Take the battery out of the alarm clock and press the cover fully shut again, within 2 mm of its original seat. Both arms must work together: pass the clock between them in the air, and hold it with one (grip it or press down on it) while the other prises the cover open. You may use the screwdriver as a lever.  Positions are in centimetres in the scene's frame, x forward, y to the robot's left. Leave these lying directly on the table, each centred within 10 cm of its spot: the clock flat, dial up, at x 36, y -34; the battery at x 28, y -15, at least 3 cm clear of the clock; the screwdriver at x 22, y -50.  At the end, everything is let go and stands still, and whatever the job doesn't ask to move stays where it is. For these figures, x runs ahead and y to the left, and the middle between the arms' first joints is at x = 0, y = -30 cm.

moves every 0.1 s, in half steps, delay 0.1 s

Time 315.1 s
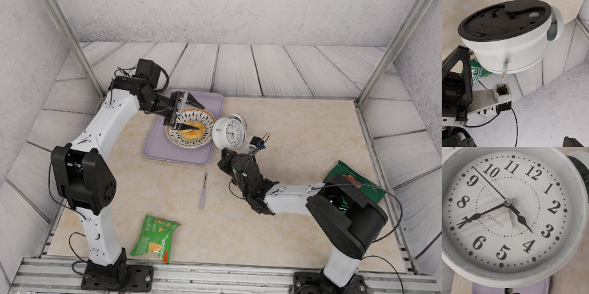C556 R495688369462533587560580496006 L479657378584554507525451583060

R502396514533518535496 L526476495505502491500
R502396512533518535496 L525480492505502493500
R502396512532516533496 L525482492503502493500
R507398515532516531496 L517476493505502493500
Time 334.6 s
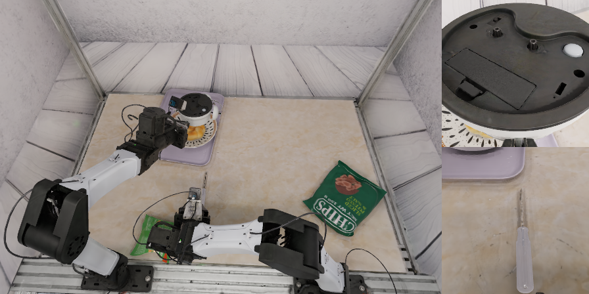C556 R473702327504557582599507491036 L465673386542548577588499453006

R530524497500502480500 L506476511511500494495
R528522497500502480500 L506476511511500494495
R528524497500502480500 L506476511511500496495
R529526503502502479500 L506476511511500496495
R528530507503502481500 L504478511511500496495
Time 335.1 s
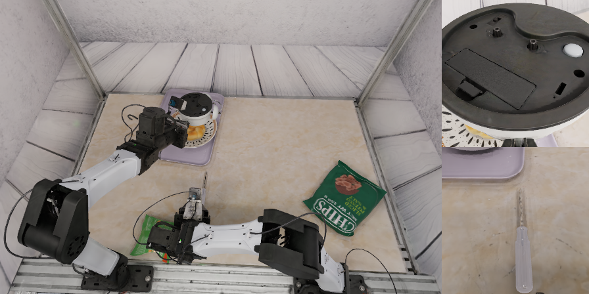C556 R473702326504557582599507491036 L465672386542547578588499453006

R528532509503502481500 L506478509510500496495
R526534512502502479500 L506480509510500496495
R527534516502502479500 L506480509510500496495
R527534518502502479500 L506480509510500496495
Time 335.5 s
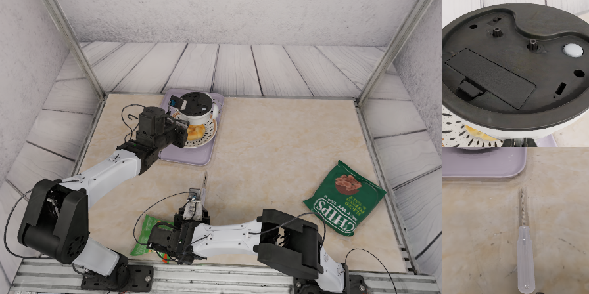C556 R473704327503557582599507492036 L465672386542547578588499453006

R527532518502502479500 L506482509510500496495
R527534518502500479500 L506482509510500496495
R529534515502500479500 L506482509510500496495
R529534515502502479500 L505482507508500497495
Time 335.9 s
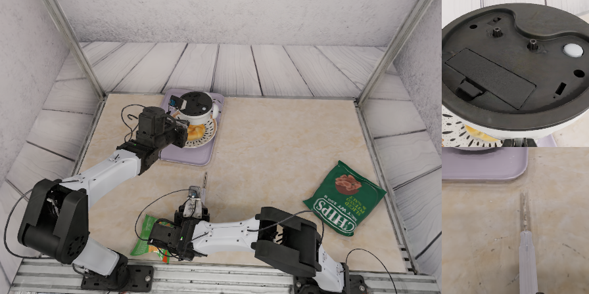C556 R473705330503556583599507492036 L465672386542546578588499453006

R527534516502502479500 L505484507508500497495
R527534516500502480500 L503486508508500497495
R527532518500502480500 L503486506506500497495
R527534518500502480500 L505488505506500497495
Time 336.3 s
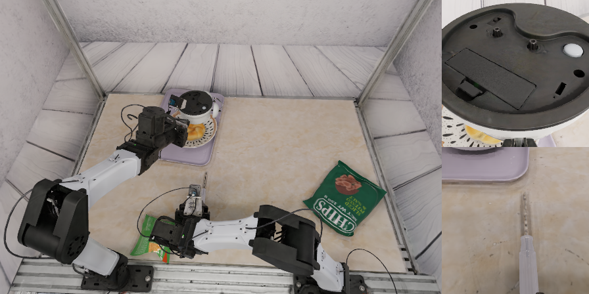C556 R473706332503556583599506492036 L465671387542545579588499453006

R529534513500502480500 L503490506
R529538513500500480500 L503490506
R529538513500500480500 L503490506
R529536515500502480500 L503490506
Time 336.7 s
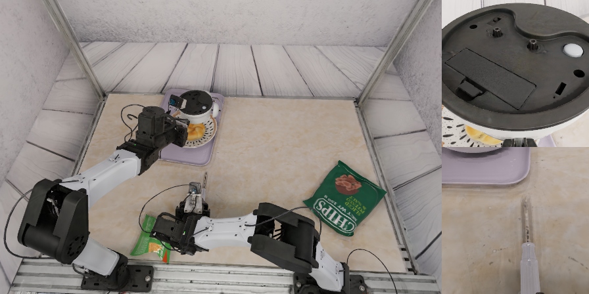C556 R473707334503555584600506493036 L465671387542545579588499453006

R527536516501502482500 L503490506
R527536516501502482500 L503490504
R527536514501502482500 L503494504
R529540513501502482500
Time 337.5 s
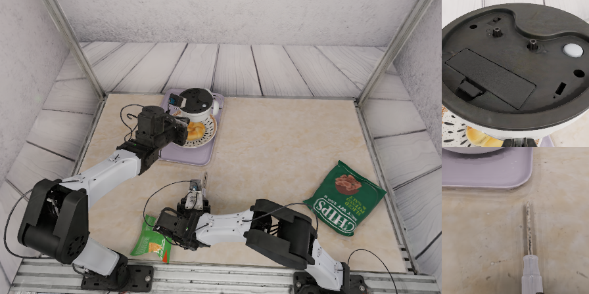C556 R473710338503554584600506493036 L466670387543543580588500453006

R529542505501502482500
R529544503499502482500
R529544503499504482500
R529544503499504482500
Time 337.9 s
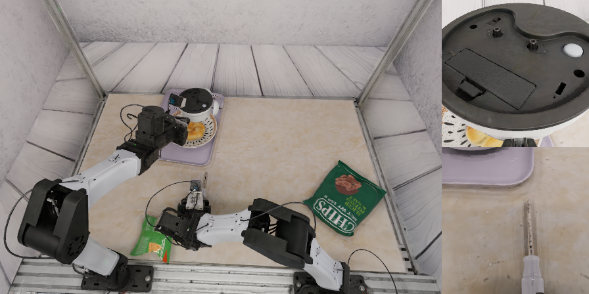C556 R473712339502553585600506494036 L466670387543543580588500453006

R529548503499504482500
R529548501499504482500
R531550501497502482500
R530556499495502481500
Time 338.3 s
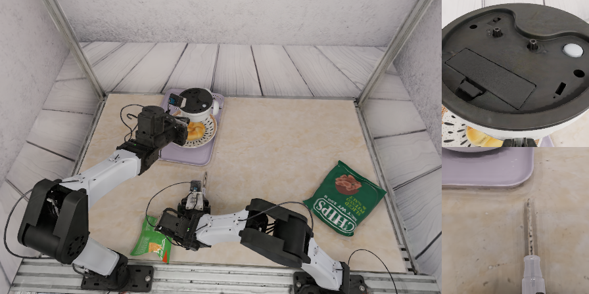C556 R472713340503551586600506493036 L466670387543543580588500453006

R532562496493502481500
R532566496493502481500
R500500500500500500500
R500500500500500500500
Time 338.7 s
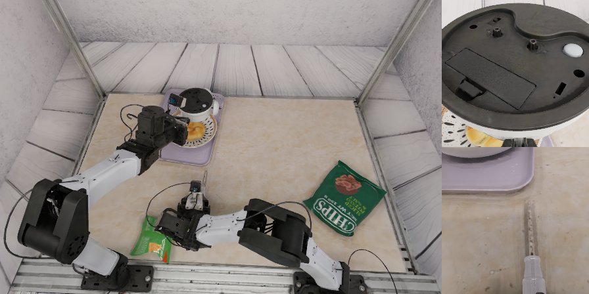C556 R472713340502549587599508493036 L466670387543543580588500453006

R504504499
R508506497
R510508496497500492500
R511508496497500492500
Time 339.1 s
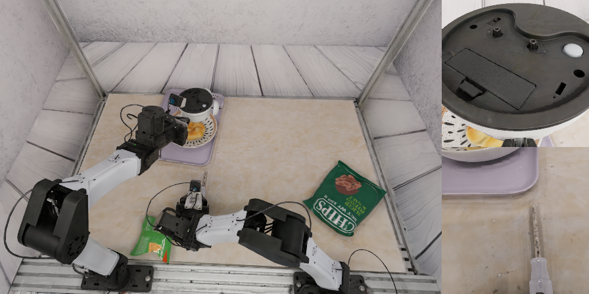C556 R471712341501548588599511493036 L466670387543543580588500453006

R511508496497500492464
R512508498496500490464
R513508496496500490486
R513510496496500490500
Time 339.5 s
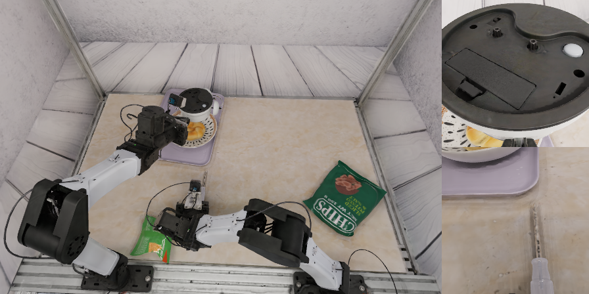C556 R471712341501548588599511493000 L466670387543543580588500453006

R513508496496500490500
R513510496496500490500
R513510496496500490500
R513510496496500490500
R513510496496500490500
R513508496496500490500
R513508496496500490500
R511508496497500492500
R510506498497500494500
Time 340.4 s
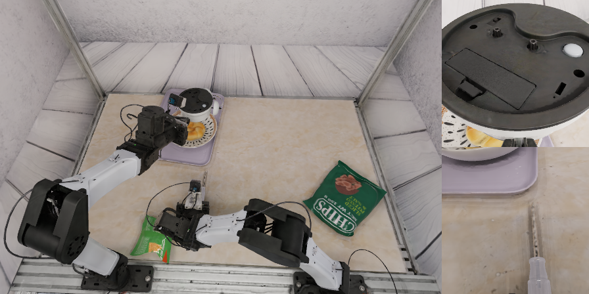C556 R471713341502548588599509493000 L466670387543543580588500453006

R508506499
R508506497
R508506497
R508506497
R508506497
R508506497
R508506499
R506504499
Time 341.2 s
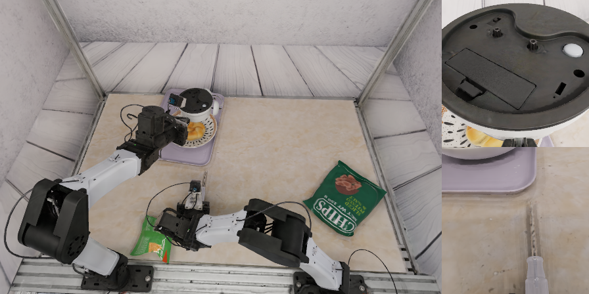C556 R472713340502549587599508493000 L466670387543543580588500453006

R504504499
R504502499
R504502499
hold
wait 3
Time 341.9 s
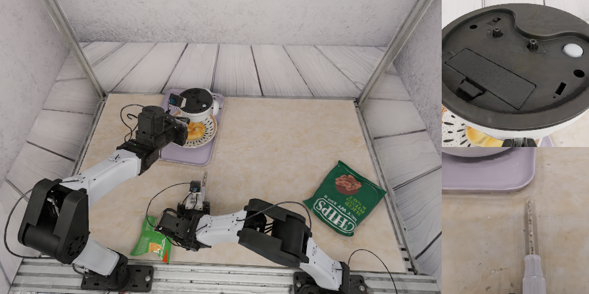C556 R472713340502549587600507493000 L466670387543543580588500453006

hold
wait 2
R498476500
R498454498
R498448476495500497538
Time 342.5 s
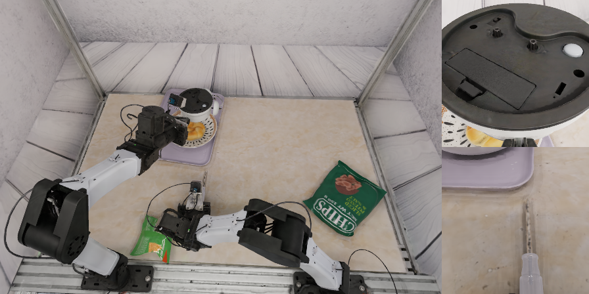C556 R473713340503550587600506493000 L466670387543543580588500453006

R494448456491500495538
R493464461493500497524
R500482451491500494500
R508494454490502492500
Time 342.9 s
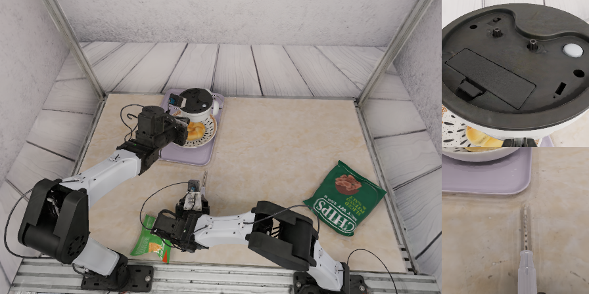C556 R473707335504552585600503494038 L466670387543543580588500453006

R508492456493502493500
R505490460493502495500
R503490471
R500486478
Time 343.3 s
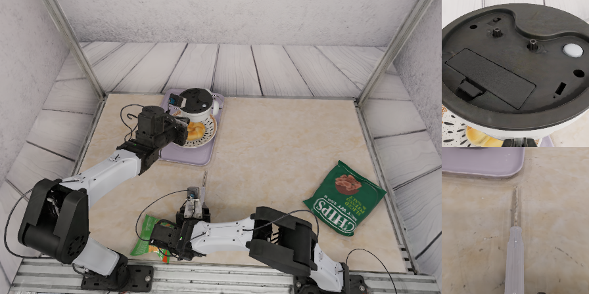C556 R475707329507556583600497494038 L466670387543543580588500453006

R499484482498502500500
R497482480
R496480478498502500500
R496480476
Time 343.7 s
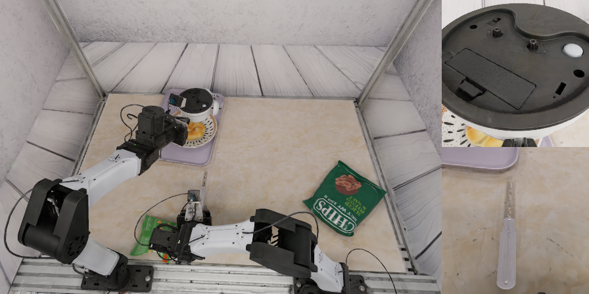C556 R476707326509557582600494493038 L466670387543543580588500453006

R497482480
R496484487
R495486493
R493486495
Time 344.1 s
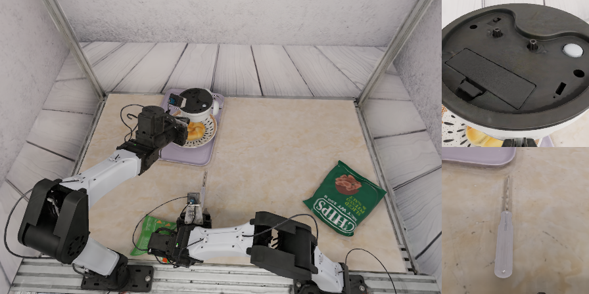C556 R476707325510557582599493492038 L466670387543543580588500453006

R491484495
R491486495
R491484495
R491484495
R491486495
R491486495
R491486495
R491486495
R491486495
R491486495
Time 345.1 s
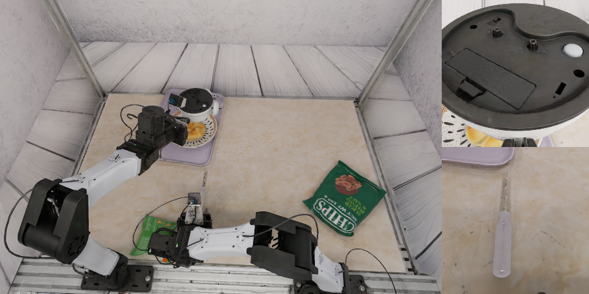C556 R476706324510557582599494492038 L466670387543543580588500453006

R491490497
R496494501
hold
hold
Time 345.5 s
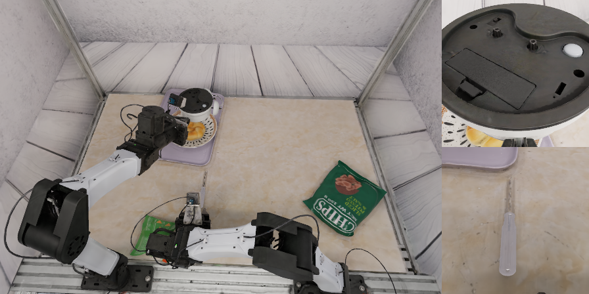C556 R475705324509557582600496492038 L466670387543543580588500453006

hold
R501502506
R500506510
R500508514
R499510516
R499514518
R501516520
R503518520
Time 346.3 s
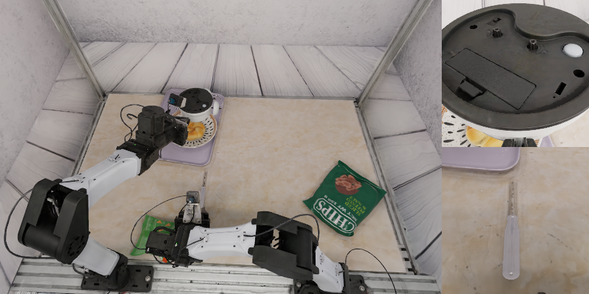C556 R474705325508557582600498492038 L466670387543543580588500453006

R503522520
R505524517
R507526519501498494500
R509530519501498494500
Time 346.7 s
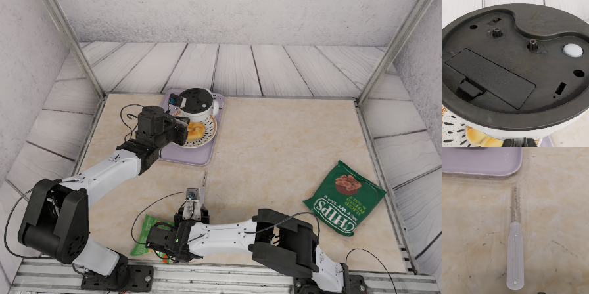C556 R474705328507556582600499492038 L466670387543543580588500453006

R509530519501500492500
R507530519501500494500
R508530521501500494500
R507532519501500492500
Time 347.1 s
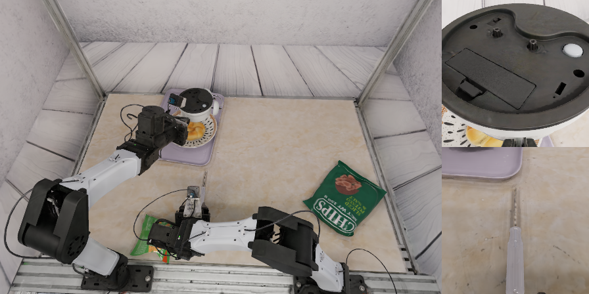C556 R474705329507556582600499492038 L466670387543543580588500453006

R510536521501500492500
R512540520500498490500
R511542518500498490500
R514544520500498490500
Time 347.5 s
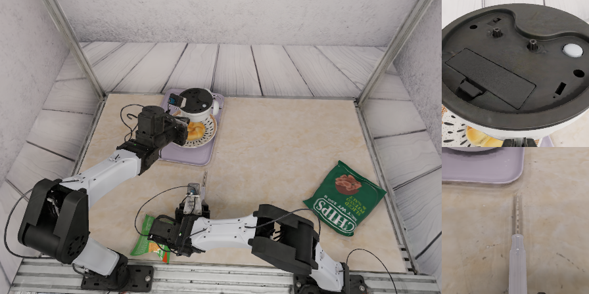C556 R474706332507556583600500492038 L466670387543543580588500453006

R512542520500500490500
R511542518500500490500
R511544518500500490500
R512546520500500490500
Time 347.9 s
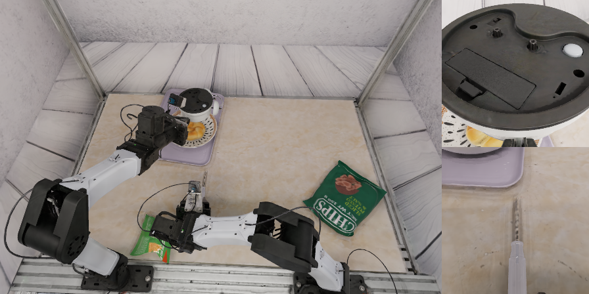C556 R474706334507555583600501492038 L466670387543543580588500453006

R513548518500500488500
R516550520500500488500
R518550519500500488500
R517548517500498488500
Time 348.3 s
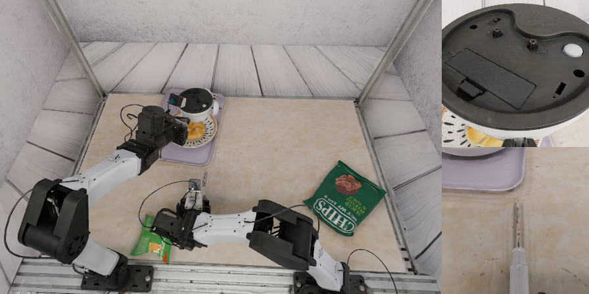C556 R474707337507555583600501491038 L466670387543543580588500453006

R515550518500500488500
R513550516500500490500
R513550514500500490500
R513552514500500490500
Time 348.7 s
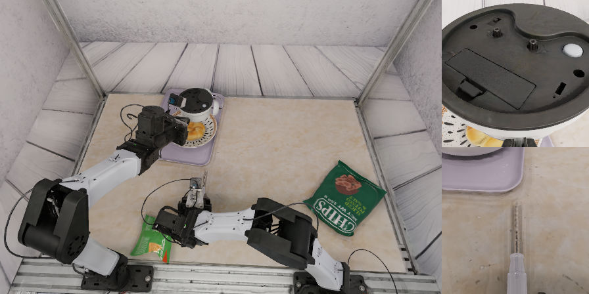C556 R475709338507554584600501491038 L466670387543543580588500453006

R514554512500500490500
R516556509500500488500
R516558507500500488500
R516556507500500490500
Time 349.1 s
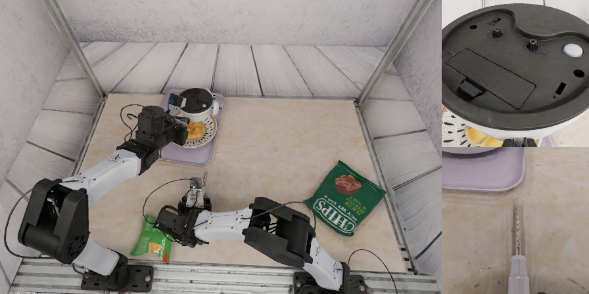C556 R475711339507554584600500491038 L466670387543543580588500453006

R516554507500500490500
R517554507500500490500
R517556507500500490500
R517556505500500488500
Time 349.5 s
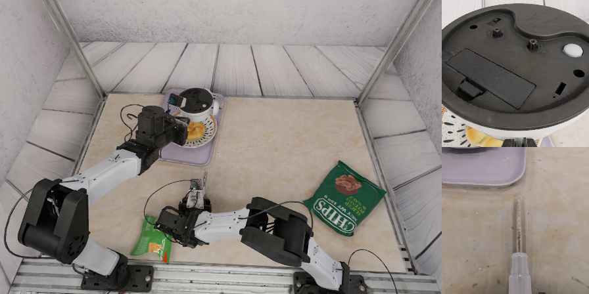C556 R474713340507554584600501492038 L466670387543543580588500453006

R517556505498500488500
R517556507498500488500
R517552507500500490500
R517550505500500490500
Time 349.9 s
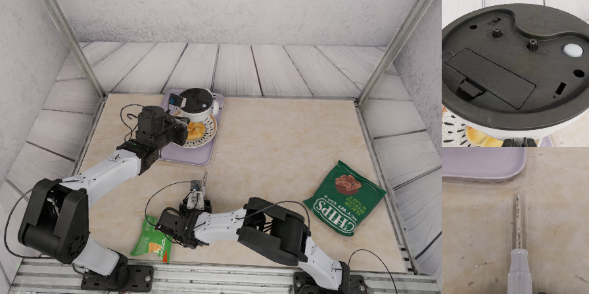C556 R475716340507554584600500492038 L466670387543543580588500453006

R517546503498500490500
R517542503498500490500
R517540503498500490500
R517540503498500490500
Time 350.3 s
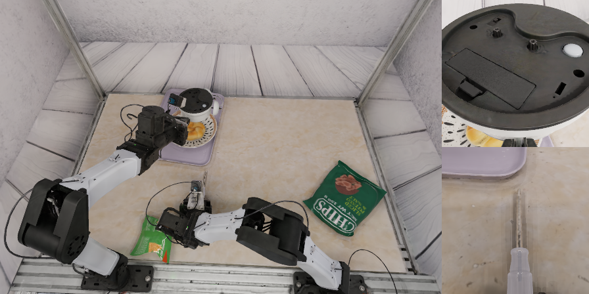C556 R475716340507554584600501492038 L466670387543543580588500453006

R517540503498500490500
R519540503498500490500
R517536503498500490500
R514530502498500490500
R516530499496500490500
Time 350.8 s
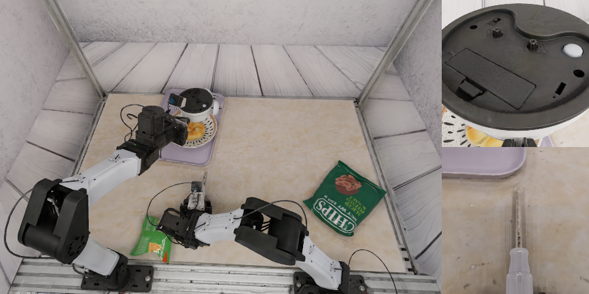C556 R475718340507553585600501492038 L466670387543543580588500453006

R500500500500500500500
hold
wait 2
R500502500500500500462
R500502500500500500462
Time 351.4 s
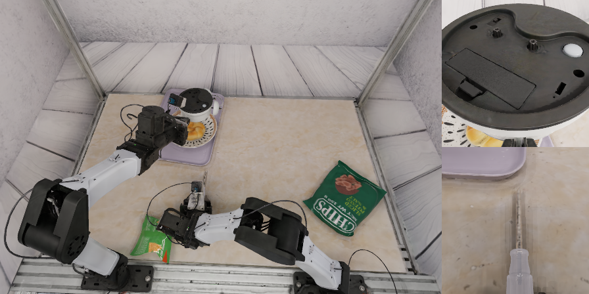C556 R475717341507552585600501491017 L466670387543543580588500453006

R500502500500500500484
R500502500500500500484
R500502500500500500484
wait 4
R498474500
R496448501
R496418503
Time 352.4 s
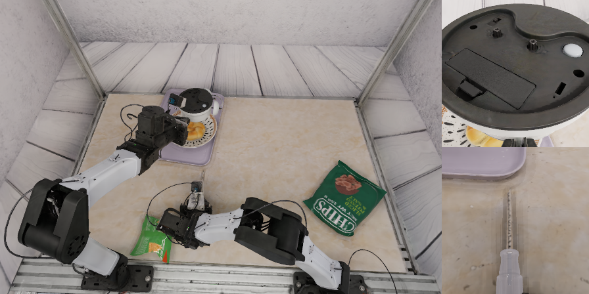C556 R475717340508553585600499491017 L466670387543543580588500453006

R495390505
R493388507501500506490
R509390515497496507490
R530400519492494501490
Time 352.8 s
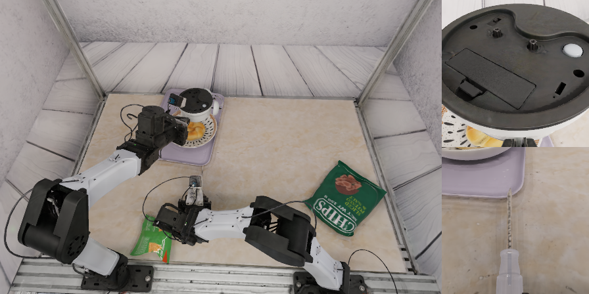C556 R475707341507553584600500492017 L466670387543543580588500453006

R534418518490494500490
R548430520487490498490
R556444519485484497490
R571450520481478497490
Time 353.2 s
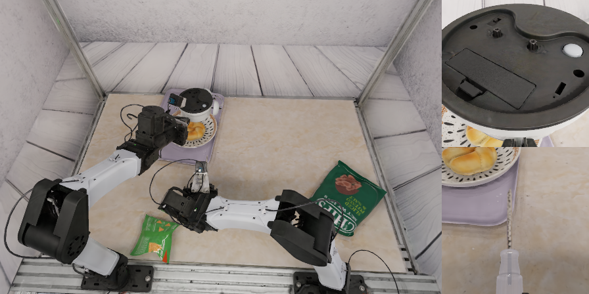C556 R483696345506558581600498494017 L466670387543543580588500453006

R567444525484474503490
R563442521489468506490
R558446518491464508490
R530458511495468509490
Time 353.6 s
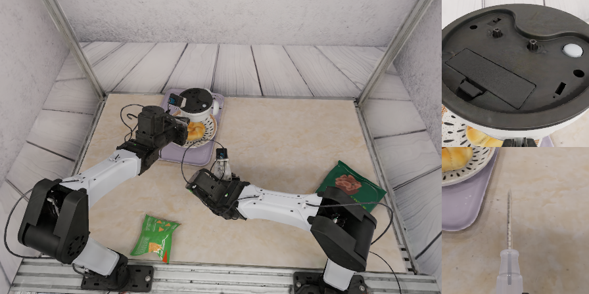C556 R497692349502565576600496501017 L466670387543543580588500453006

R526460512499466508490
R533464513502460510490
R549464514502458510490
R559456522508456511490 L517510495496498499495
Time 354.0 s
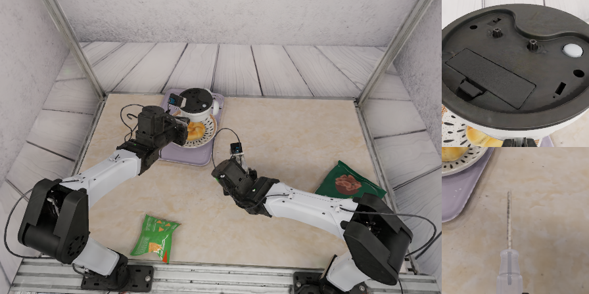C556 R507690350492569572599496515017 L466670387543543580588500453006

R549454526514452512490 L535520492492494499495
R536462520516450509490 L543528490488492500495
R534464522520448509490 L558536484486490498495
R535462526524448508490 L561542477484486499495
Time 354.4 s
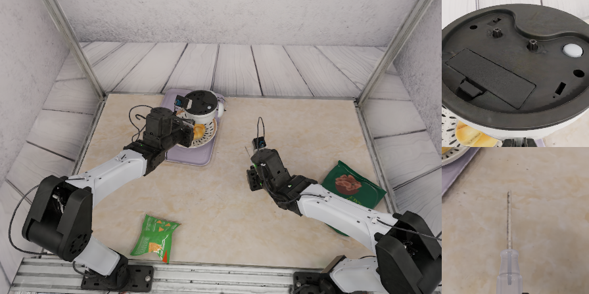C556 R523689354479569569595498531017 L473672386542545579589498454006

R535460526526450508490 L555546476482484501495
R535456528530450507490 L552548473482482501495
R535452526534450506490 L548546471484478503495
R541454527538450506490 L547546467485476505495
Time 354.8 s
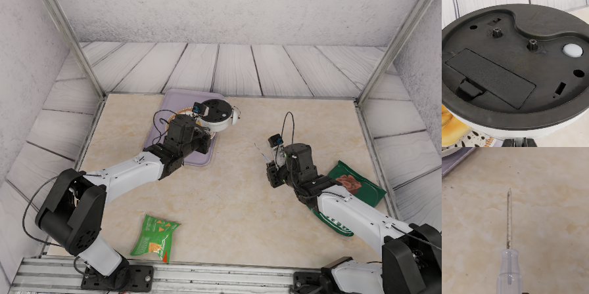C556 R536690359468566568589497545017 L485678382539551577590495458006

R517452517534458506490 L526536477489480504495
R517448513538460506490 L526536473491480506495
R524446510540460505490 L527538467491478508495
R543448511541462503490 L532542464492476510495
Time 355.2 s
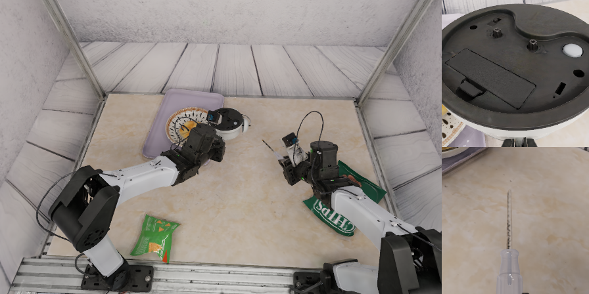C556 R545689361459559569583493555017 L493682377534554577593493463006

R550444507547464500490 L544546450494478509495
R541442501548462498490 L539546444495478509495
R537448493548462498490 L529544448498476511495
R536448488548464496490 L523538447500474512495
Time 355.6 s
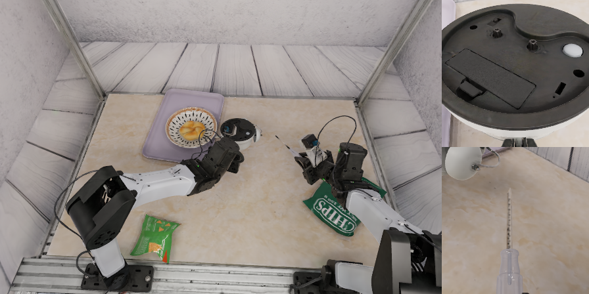C556 R559686362454549574578484560017 L505688367531556577594494466006

R533448482550464493490 L521534446504474511495
R531452480547466492490 L517532444506474513495
R524454477545468492490 L514532439508474513495
R520458476543472492490 L509530437511474514495
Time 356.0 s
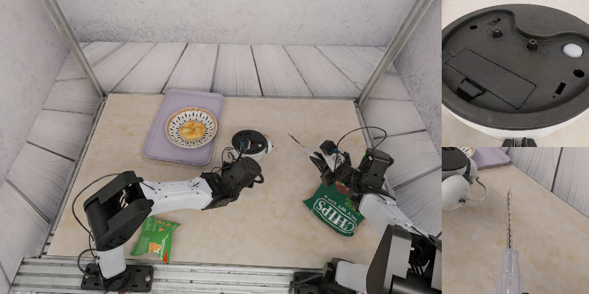C556 R569681360449537578573470562017 L515691357528554579595494471006

R516462473539474493490 L503528438513474514495
R510464476535476494490 L499528437515476514495
R504466479531478492490 L495528436519476513495
R499470482527480493490 L488526441519476515495
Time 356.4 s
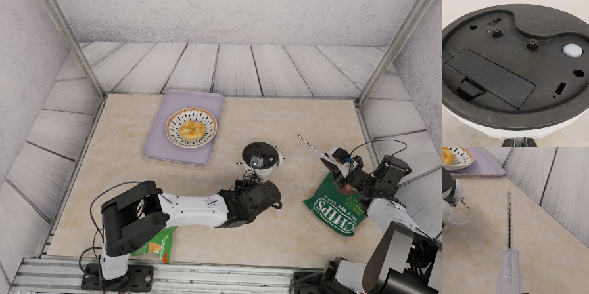C556 R574679357446528579568459561017 L523694345526550583596494474006

R491476485520482497490 L484536446521478515495
R488480490514486500490 L481546451523478514495
R484484493510488500490 L471564473519478515495
R487486494508490501490 L464572490517480515495
